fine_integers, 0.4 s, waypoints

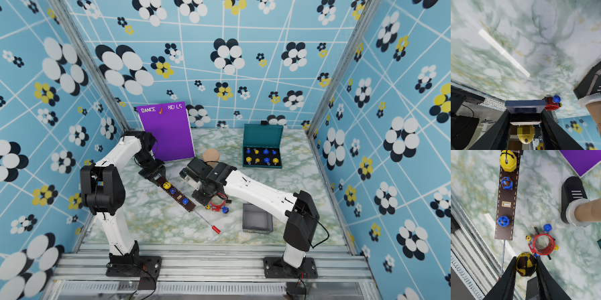R 227 42 178, 23 31 -92, 85 -52 4, 29. L 322 247 115, -23 -28 -93, 79 -62 -2, 40. Camera -110 -53 880, 63 1 -78, 1 -100 0
22676,4191,17777,-25569,-14432,-5303,2879,32163,24656,11465,26487,12976,-5081,3998

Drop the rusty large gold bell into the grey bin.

18596,-13707,14721,-26020,-19095,1669,0,32144,24645,11474,26482,12977,-5097,0
